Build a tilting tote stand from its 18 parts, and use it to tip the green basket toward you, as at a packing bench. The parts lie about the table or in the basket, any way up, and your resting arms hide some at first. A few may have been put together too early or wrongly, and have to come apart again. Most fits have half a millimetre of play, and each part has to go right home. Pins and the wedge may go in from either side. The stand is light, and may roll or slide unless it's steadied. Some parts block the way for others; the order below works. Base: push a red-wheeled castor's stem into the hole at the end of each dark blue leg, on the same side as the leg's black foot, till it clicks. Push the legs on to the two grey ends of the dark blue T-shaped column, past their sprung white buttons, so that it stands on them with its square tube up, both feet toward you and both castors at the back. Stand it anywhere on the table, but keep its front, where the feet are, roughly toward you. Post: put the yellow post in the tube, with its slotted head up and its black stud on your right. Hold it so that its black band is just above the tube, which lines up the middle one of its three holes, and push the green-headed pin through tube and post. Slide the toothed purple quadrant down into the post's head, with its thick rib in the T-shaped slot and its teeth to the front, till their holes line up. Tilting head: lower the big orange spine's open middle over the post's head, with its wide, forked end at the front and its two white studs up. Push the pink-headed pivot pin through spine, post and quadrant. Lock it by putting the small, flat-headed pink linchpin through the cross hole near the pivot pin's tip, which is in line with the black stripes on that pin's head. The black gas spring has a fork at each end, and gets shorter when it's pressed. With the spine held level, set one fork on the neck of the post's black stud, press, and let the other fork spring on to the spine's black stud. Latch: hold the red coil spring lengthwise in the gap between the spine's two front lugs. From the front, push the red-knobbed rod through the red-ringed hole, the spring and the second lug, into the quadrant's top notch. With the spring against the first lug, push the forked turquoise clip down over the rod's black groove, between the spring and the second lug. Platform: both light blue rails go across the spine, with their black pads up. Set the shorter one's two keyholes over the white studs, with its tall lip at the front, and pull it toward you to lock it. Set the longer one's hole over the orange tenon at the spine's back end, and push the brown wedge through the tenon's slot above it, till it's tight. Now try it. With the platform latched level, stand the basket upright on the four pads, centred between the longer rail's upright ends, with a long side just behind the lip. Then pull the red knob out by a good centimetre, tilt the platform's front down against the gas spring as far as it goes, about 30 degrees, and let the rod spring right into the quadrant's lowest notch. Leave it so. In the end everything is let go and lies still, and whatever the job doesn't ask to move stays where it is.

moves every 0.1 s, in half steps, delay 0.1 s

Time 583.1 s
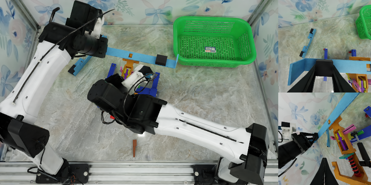C567 R479642325474551582545581463000 L465649359514585551597500475037

L500490504
L502490503
L502492503
L501492502
L501492502
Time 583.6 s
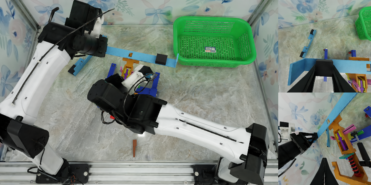C567 R479642325474551582545581463000 L465648359514585552597500475037

L501492502
L501494502
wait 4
L500504500
L502506503496502500490
L503508505494502501490
L503512505490502504490
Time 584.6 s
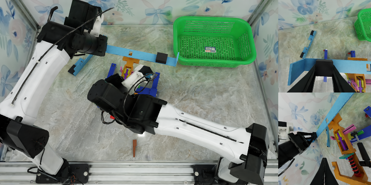C567 R479642325474551582545581463000 L465646360514583553597499475037

L502526503489502505490
L500542500485500507490
L501550497484500508490
L502548499485500507490
L503546501484500505490
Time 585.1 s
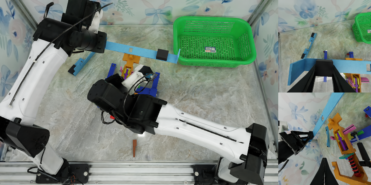C567 R480642325474551582545581463000 L466643360515583554597500474037

L501538502489500505490
L500522500492500503490
L499504498
hold
hold
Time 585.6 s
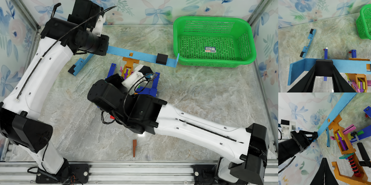C567 R480642325474551582545581463000 L466649360513586549597500474037

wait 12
L500502500
L500504500
L500508500
L500512500
L500516500
L500520500
L500520500
L500518500
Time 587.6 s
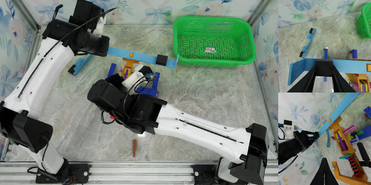C567 R480642325474551582545581463000 L466651360513587548597500474037

L500514500
L500510500
hold
hold
L500500496
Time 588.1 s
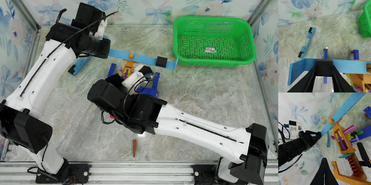C567 R480642325474551582545581463000 L466654361513587548597500474037

L498500497
L498500497
hold
hold
hold
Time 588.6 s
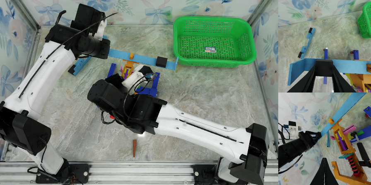C567 R480642325474551582545581463000 L466654360513586549597500474037

hold
L499500498500500500515
L499500498500500500515
L499500498500500500513
hold
hold
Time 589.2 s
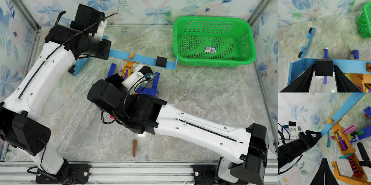C567 R480642325474551582545581463000 L466654360513586549597500474051

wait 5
R528492492497500499500 L502482492
R557484486 L504464483
R581478478496502498500 L504446476
R588474475 L522446472499500494500
R583478474496498500500 L538458467494500487500
R583492474493496497500 L549476462491498482500
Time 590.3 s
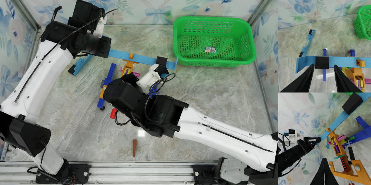C567 R492636323475551583544582463000 L468648358515585551596499473051

R578496475492496495500 L554492462487498480500
R577496473491494496500 L559496463486496478500
R575496472491494496500 L563498465488496477500
R576498471492492495500 L563498465488496477495
R575500469492492495500 L562498464488496477495
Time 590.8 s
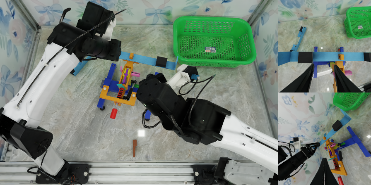C567 R512629319477551583542582461000 L481646351526585546595486472049

R573500469492492495500 L560500465486494478500
R572500472492492495500 L562502464486494478500
R572500472493490493500 L562502464486494478500
R571502470493490493500 L562504464485496479500
R568502469493490493500 L561502462485496479495
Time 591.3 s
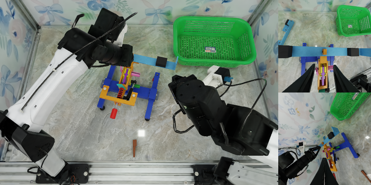C567 R531624314477550583541583462000 L492647344535585540593474474046

R566502470493488493500 L558502461483496477500
R567504472493488493500 L560504460482496478500
R565504471494488494500 L558502457481496481500
R562502471494486494500 L558500457481496481500
R557502471494484494500 L557500455481496481500
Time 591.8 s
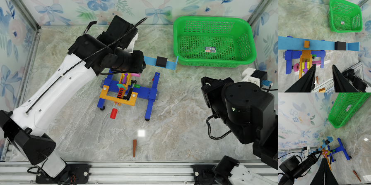C567 R548620310479549585541583462000 L502647337544584533590462476042

R527506479494482494500 L560502448478496480500
R493508485493480497500 L564504441476496480500
R470510493493478497500 L552502451479496482500
R472506496496484500500 L553498448478496483500
R476504499497488502500 L552496444475496483500
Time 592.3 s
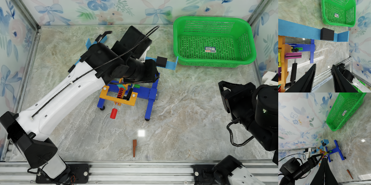C567 R557619307479550584543582462000 L513648326552582523585451481042

R477502500497488502500 L543496452480496487500
R482500502498492501500 L547500443480498487500
R489498502 L548502437478496488500
R496494500 L538502448481496488500
R500492500 L537510446482502494500
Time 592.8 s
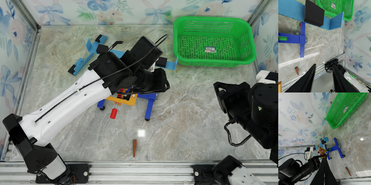C567 R554621307475552582546581462000 L523648314558580513581443487042

R500492500 L533522447486506500500
R500494500 L527542441492512510500
L521564435496516517500
R503498501 L512556455500512514500
R504498502 L504560462505510516500
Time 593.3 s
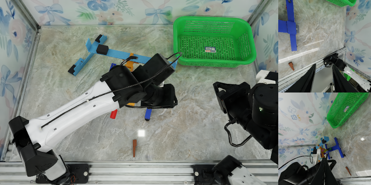C567 R553620307474552582546581463000 L527654303556582505582445484042

R504498502 L502560466511512517500
R504498502 L499550472511510514500
L499550465512514516500
L496552463513516518500
L494544471511514514500
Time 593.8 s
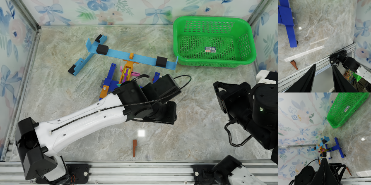C567 R553620307474551582545581464000 L527665294548588502585454475042

L488550465513518518500
L483554466516518518500
L485544472515516517500
L475548468512512519500
L466552472510506520500
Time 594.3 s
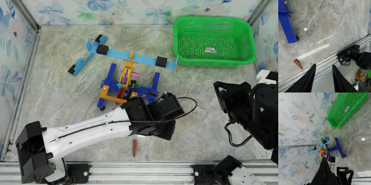C567 R553619307474551582545582464000 L525676285538592502586465462042

L468544480506504517500
L460546480499490522500
L450546484493476523500
L454540486494476520500
L440542483492470524500
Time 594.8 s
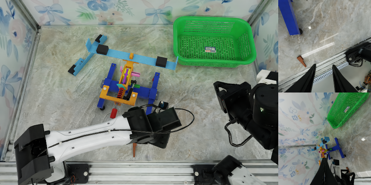C567 R553619307474551582545582464000 L517685280528596502590475465042

L433542483490466525500
L438536484492470524500
L436536484493468526500
L436534484494468525500
L433534483494468528500
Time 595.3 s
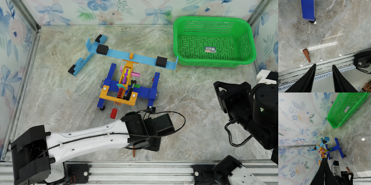C567 R553619307474551582545582464000 L510690278519598501596481480042

L445526487495476522500
L451520490497480521500
L451520490498482520500
L451518490498482520500
L454516491498484520500
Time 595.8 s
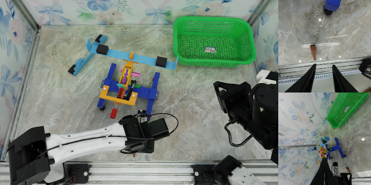C567 R553619307474551582545581464000 L503694275512599500599488492042

L457514492498486520500
L457514492498486520500
L457514492498486520500
L455514493500488519500
L460512492500490519500
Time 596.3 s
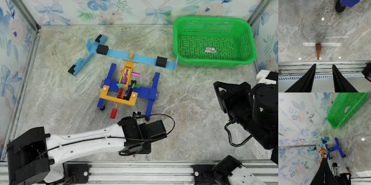C567 R553620307474551582545581464000 L500696274508600499600492499042

L465510493501492516500
L471506495500494514500
L472506496500494514500
L473506498500496514500
L473506498500496514500
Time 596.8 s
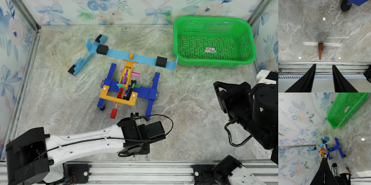C567 R553620307474551582545581464000 L498697274506600499600494501042

L477506498500496512500
L485504498501498509500
L490504499500498507500
L494504499
L497504499
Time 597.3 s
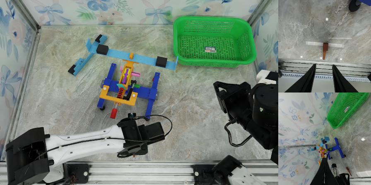C567 R553620307474551582545581464000 L495697273501600500600499503042

L503504501
L503504501
L503504501
L503502501
L504502500
L504500500
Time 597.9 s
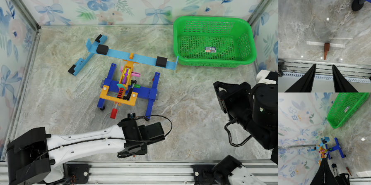C567 R553620307474551582545581464000 L494697273500600499600500503042

L504498500
L506498501
L506498501
L504520500503502498491
L504538500503502498491
L502546499503500498495
L498550501504500500500
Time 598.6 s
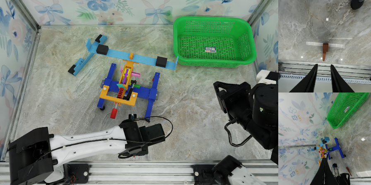C567 R553620307474551582545581464000 L495700273500600500600500502033

L501542502
L504538502
L502532503
L499524503
L498522504
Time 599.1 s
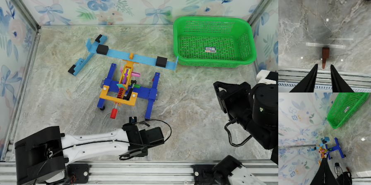C567 R553620307474551582545581464000 L495707273501600501600499502033

L495522503
L494526501
L492528503
L493522504
L493516504
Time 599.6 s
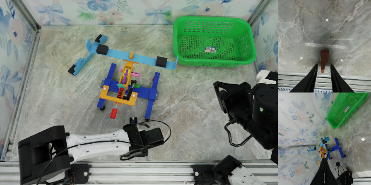C567 R553620307474551582545581464000 L496710273501600502600499502033

L492510503
L491510501
L491510501
L491506501
L496504500
